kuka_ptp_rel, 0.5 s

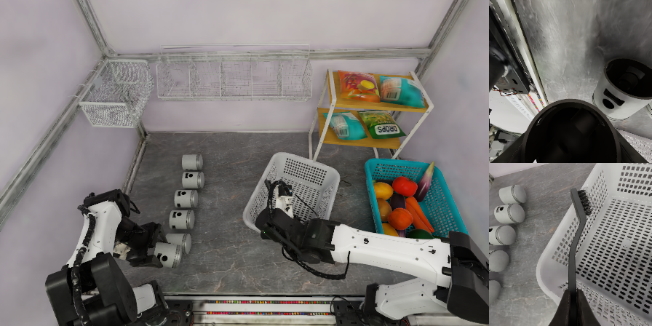R joints 66 80 55 -28 34 56, 229 -26 168, 71 23 -66, 7 -96 -26, 8. L joints 23 72 49 -82 21 -67, 139 301 111, -10 -43 -90, 99 2 -12, 65. Camera -120 39 852, 63 2 -78, 1 -100 -2

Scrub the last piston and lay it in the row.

R: PTP_REL {A1 0.03, A2 -0.16, A3 -0.05, A4 -0.27, A5 -0.30, A6 0.63}
R: GRIP(0.0)
L: PTP_REL {A1 0.93, A2 0.37, A3 -0.33, A4 0.15, A5 -0.21, A6 0.65}
L: GRIP(50.3)
